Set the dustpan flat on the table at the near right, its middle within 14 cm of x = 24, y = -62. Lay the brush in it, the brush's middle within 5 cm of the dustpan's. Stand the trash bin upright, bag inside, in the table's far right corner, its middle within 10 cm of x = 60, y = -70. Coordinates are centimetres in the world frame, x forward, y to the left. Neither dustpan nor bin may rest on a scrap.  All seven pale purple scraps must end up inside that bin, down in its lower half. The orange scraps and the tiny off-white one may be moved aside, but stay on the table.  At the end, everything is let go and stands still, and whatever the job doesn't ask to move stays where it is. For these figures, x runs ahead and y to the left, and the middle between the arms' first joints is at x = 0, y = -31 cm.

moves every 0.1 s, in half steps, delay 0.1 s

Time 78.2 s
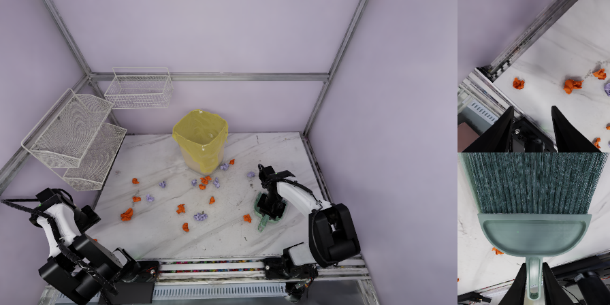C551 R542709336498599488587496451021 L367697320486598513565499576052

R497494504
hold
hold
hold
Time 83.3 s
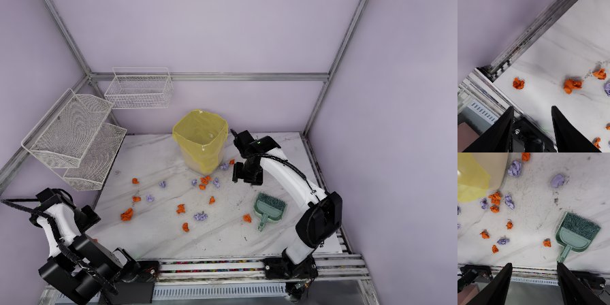C551 R513673360487598515599514497064 L367697320486598513565499576052

R447448554534452501500
R444446556534452501500
R442444560536452502500
R440446559538452502500
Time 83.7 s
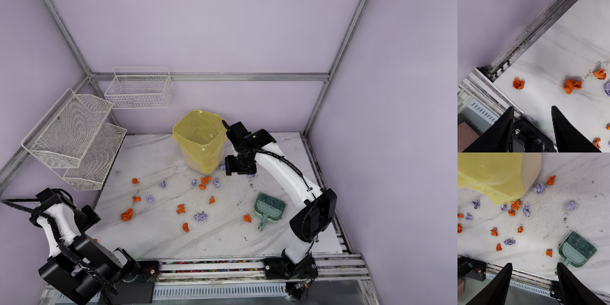C551 R505665367481595524597514521064 L367697320486598513565499576052

R440446559538450504500
R438446561538450504500
R433444564539450506500
R427448563539450508500
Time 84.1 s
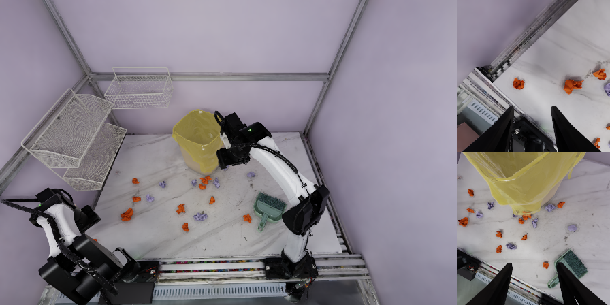C551 R497658374474591532589510543064 L367697320486598513565499576052

R425450561539448508500
R423454561539448510500
R421456560539448512500
R420464558539446512500
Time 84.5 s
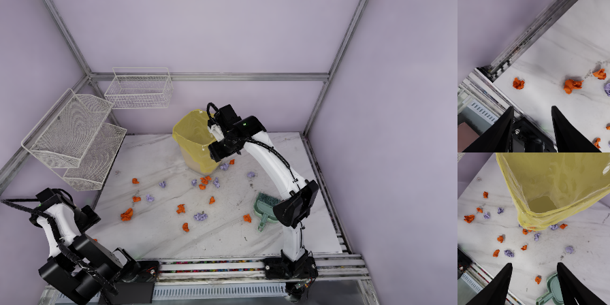C551 R487653381464586536577505563064 L367697320486598513565499576052

R417468560539446512500
R422478556537448512500
R429484551534454514500
R438486545530460513500
